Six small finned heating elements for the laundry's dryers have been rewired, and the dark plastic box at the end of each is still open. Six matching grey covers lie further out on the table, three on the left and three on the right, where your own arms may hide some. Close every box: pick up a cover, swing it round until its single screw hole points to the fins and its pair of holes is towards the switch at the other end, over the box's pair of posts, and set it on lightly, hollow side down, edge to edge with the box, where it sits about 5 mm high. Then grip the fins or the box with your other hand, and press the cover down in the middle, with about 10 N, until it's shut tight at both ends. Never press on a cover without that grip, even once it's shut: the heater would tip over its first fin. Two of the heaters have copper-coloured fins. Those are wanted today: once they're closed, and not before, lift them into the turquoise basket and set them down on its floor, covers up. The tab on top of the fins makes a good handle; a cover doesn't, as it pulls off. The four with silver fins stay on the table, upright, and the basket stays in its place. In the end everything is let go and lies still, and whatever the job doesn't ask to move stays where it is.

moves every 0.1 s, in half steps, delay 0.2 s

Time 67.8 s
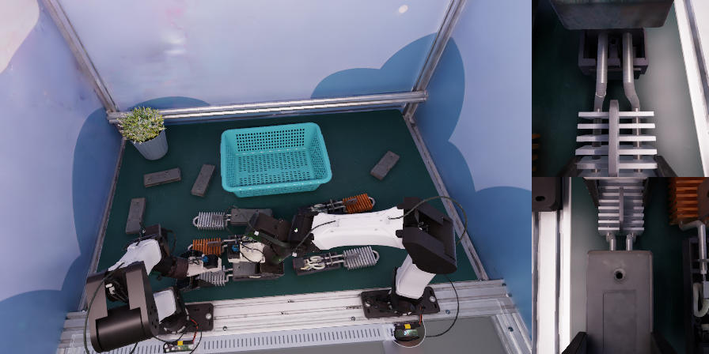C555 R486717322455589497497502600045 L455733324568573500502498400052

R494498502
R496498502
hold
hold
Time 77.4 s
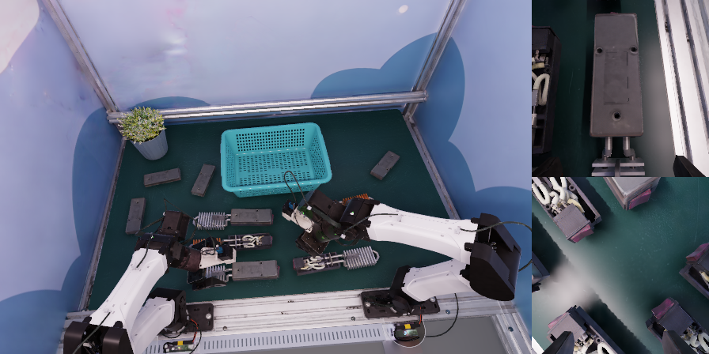C555 R520711342467591523560501580066 L466718324568573499502497400082

R565498548498536500500 L489452521498498506500
R563496550498536500500 L468480526497498508500
R557496546498534500500 L460496526500500506500
R553498541498532500500 L452510533506504506496
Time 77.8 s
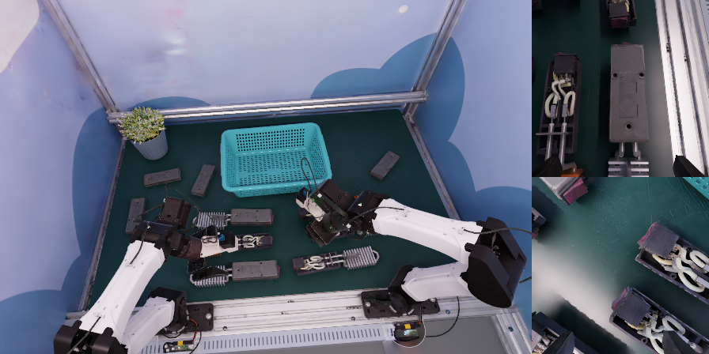C555 R529712351472592528574502568066 L467708328567574501504497400082

R551500541498530500500 L445520539512508507500
R555502546496534498500 L439528546513510509500
R540502533496526498500 L456518535514512507500
R536498534498524500500 L455518539516514507500
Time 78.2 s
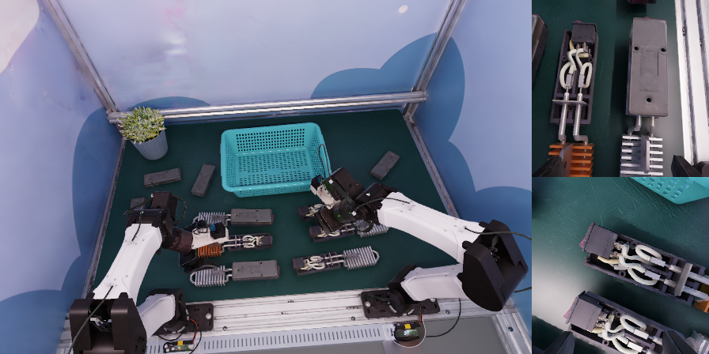C555 R537713360478592532584502554066 L459711333565576500510492401079

R537490542500526502500 L447520547518512505500
R547488555502532502500 L434528558518510505500
R531486546502526502500 L451520545516510505500
R533486550504526502500 L462526534514512505500
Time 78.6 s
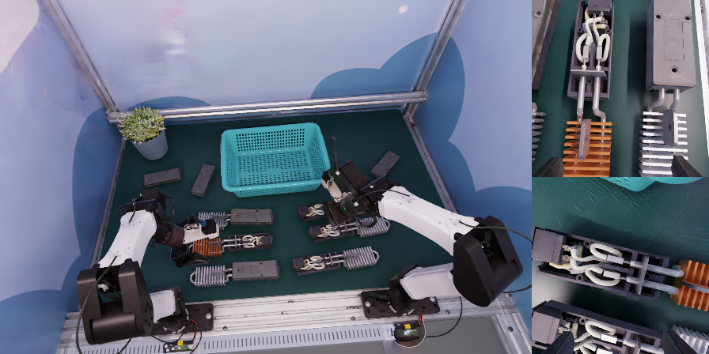C555 R545715365484594531591501542066 L451716339563578500509493401079

R542486559504532502500 L466536528512512503500
R546486561504534502500 L466540524508508501500
R552486567504536502500 L475528518508508501500
R552486567504536502500 L487510513510508503500
